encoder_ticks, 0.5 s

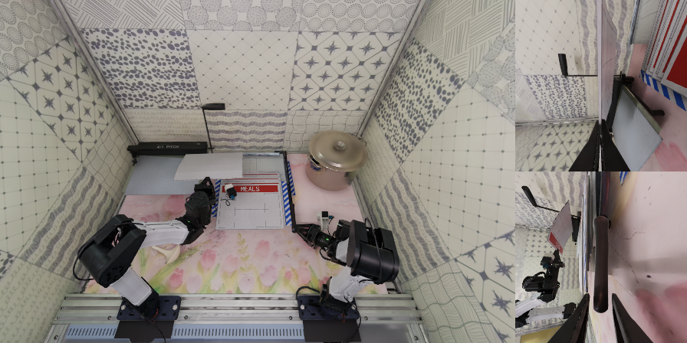R joints -19 94 12 36 -69 37, 267 -230 48, 55 79 -27, -1 -31 -95, 32. L joints -36 95 39 51 -40 87, 411 138 187, 99 6 -9, -9 -2 -100, 2. Camera -121 -52 888, 64 -1 -77, 0 -100 1
1828,3116,2188,2461,1266,2464,32,1634,3123,2489,2626,1596,3041,2

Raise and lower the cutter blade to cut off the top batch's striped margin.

1828,3116,2188,2471,1266,2469,31,1783,3042,2392,2657,1751,3062,0
